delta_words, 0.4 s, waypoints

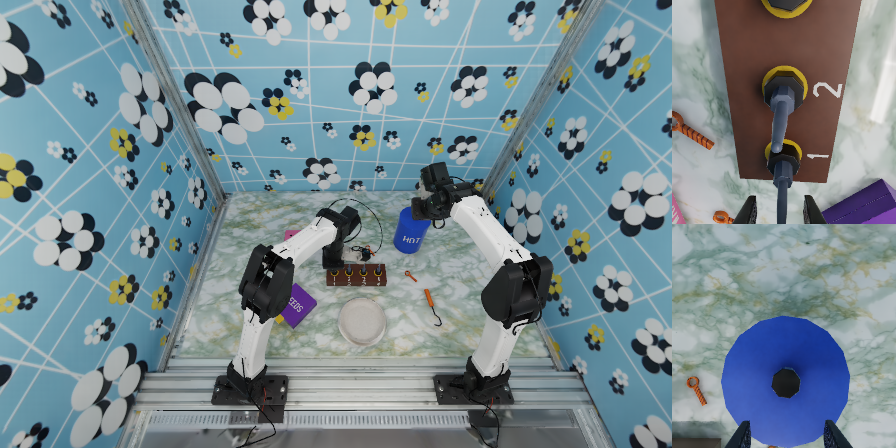R 272 675 587, 0 85 53, 100 0 1, 41. L -15 801 463, -3 100 5, 0 5 -100, 27. Camera 884, 0 78 62, 100 1 0

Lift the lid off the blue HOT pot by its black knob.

R right 0 tipaway 0 open 1 L left 65 up 75 away 24 ccw 20 tipright 15 open 1
